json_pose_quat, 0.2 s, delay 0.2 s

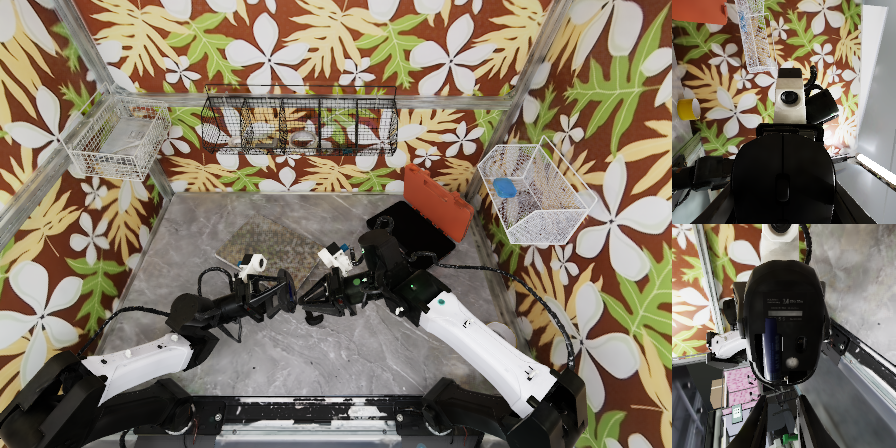R 159 -2 290, -13 94 -32, 5 -31 -95, 22. L 199 45 275, 23 -94 26, -4 26 97, 57. Camera -118 -57 882, 63 -1 -78, 0 -100 1
{"right": {"position": [0.159, -0.002, 0.290], "rotation": [0.584, -0.809, -0.057, 0.037], "gripper": 0.022}, "left": {"position": [0.199, 0.045, 0.275], "rotation": [0.789, 0.602, 0.080, 0.087], "gripper": 0.057}}

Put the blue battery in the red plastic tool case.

{"right": {"position": [0.168, 0.001, 0.292], "rotation": [0.587, -0.808, -0.058, 0.015], "gripper": 0.021}, "left": {"rotation": [0.789, 0.603, 0.081, 0.087], "gripper": 0.030}}
